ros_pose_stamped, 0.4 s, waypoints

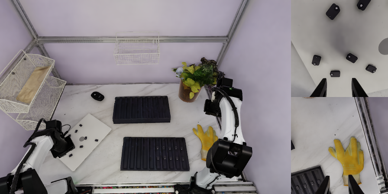R 331 -410 212, 28 -9 -96, -30 -95 0, 27. L 200 356 58, 12 4 -99, 60 -80 5, 33. Camera -121 -55 905, 63 -2 -77, -2 -100 0
right_pose: {position: {x: 0.3312, y: -0.4101, z: 0.2125}, orientation: {x: 0.977, y: -0.152, z: 0.145, w: 0.023}}
right_gripper: {position: 0.0270}
left_pose: {position: {x: 0.2004, y: 0.3565, z: 0.0577}, orientation: {x: 0.946, y: 0.318, z: 0.064, w: 0.003}}
left_gripper: {position: 0.0332}

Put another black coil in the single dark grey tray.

right_pose: {position: {x: 0.3312, y: -0.4100, z: 0.2126}, orientation: {x: 0.977, y: -0.152, z: 0.145, w: 0.024}}
right_gripper: {position: 0.0267}
left_pose: {position: {x: 0.1875, y: 0.3556, z: 0.0260}, orientation: {x: 0.949, y: 0.315, z: -0.010, w: -0.001}}
left_gripper: {position: 0.0334}
